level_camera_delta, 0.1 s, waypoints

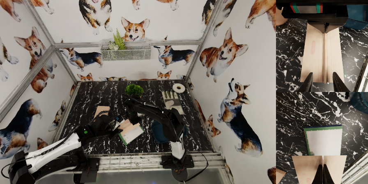R -32 762 361, 4 100 1, 54 -1 -84, 2. L -127 747 305, 59 71 39, 56 0 -83, 36. Camera 884, -1 77 64, 100 1 0

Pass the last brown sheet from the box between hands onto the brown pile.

R500495498499501501498 L507508499502504496501
